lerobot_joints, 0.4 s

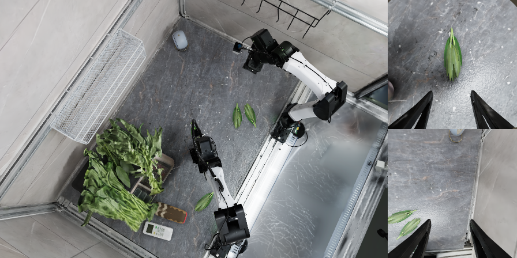R joints -18 77 72 -57 -1 -28, 310 -403 211, 45 -12 -89, 14 -97 20, 70. L joints -44 102 63 -25 -1 -3, 297 24 60, 32 -27 -91, -65 -76 0, 69. Camera 235 199 1312, 11 -19 -98, -86 -50 0
{"right_j1.pos": -17.9, "right_j2.pos": 77.1, "right_j3.pos": 71.8, "right_j4.pos": -56.8, "right_j5.pos": -1.2, "right_j6.pos": -28.2, "right_grip.pos": 73, "left_j1.pos": -43.6, "left_j2.pos": 102.4, "left_j3.pos": 63.0, "left_j4.pos": -25.4, "left_j5.pos": -1.3, "left_j6.pos": -3.3, "left_grip.pos": 72}

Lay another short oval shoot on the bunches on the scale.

{"right_j1.pos": -17.8, "right_j2.pos": 78.0, "right_j3.pos": 71.8, "right_j4.pos": -54.9, "right_j5.pos": -0.9, "right_j6.pos": -27.8, "right_grip.pos": 73, "left_j1.pos": -43.6, "left_j2.pos": 102.6, "left_j3.pos": 63.2, "left_j4.pos": -25.6, "left_j5.pos": -1.7, "left_j6.pos": -3.3, "left_grip.pos": 72}
